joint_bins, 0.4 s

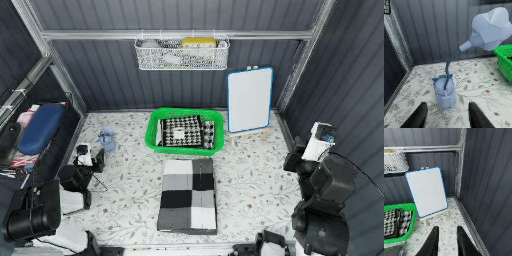R joints -20 36 71 -44 -5 -1, 205 -359 432, 96 -24 -16, -25 -97 0, 22. L joints 16 91 16 68 20 8, 381 355 143, 99 -6 -9, -7 -99 -9, 49. Camera -122 -53 895, 64 -1 -77, -2 -100 -1

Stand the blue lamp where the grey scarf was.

124 128 128 129 122 127 61 122 157 155 130 125 128 140
